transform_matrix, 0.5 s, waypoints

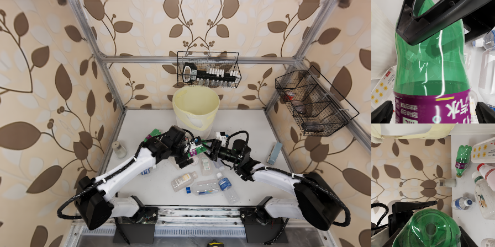R 270 -14 221, 42 90 -10, -2 -10 -99, 56. L 243 54 204, 34 -51 -79, -92 -34 -18, 93. Camera -126 65 883, 63 0 -77, 1 -100 0
right matrix: 0.907 -0.022 0.420 0.270 -0.420 -0.100 0.902 -0.014 0.022 -0.995 -0.100 0.221; gripper: 0.056
left matrix: 0.177 -0.924 0.339 0.243 -0.787 -0.339 -0.515 0.054 0.591 -0.175 -0.788 0.204; gripper: 0.093

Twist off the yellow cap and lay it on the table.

right matrix: 0.914 -0.122 0.388 0.267 -0.378 0.092 0.921 -0.019 -0.148 -0.988 0.038 0.239; gripper: 0.030
left matrix: -0.548 -0.732 0.406 0.216 -0.488 -0.115 -0.865 0.103 0.679 -0.672 -0.295 0.254; gripper: 0.090
